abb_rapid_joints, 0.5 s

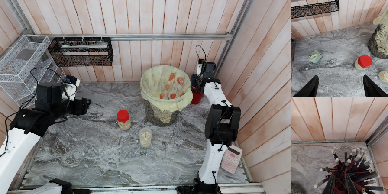R joints -8 118 101 -21 0 -6, 582 -389 199, 78 -9 -62, -7 -100 7, 20. L joints -16 66 77 -47 -1 0, 326 218 333, 78 -21 -59, -26 -97 -1, 74. Camera -121 -57 885, 64 -1 -77, -3 -100 -1
T_ROB_R: MoveAbsJ [-7.8,118.3,101.0,-20.7,-0.2,-5.9], vmax, fine, tool0;
T_ROB_R: g_MoveTo 20.2;
T_ROB_L: MoveAbsJ [-15.6,65.9,76.5,-47.1,-1.2,-0.1], vmax, fine, tool0;
T_ROB_L: g_MoveTo 74.5;

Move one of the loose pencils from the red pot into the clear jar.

T_ROB_R: MoveAbsJ [-7.7,122.0,105.3,-21.6,-2.9,-8.1], vmax, fine, tool0;
T_ROB_R: g_MoveTo 19.9;
T_ROB_L: g_MoveTo 74.6;
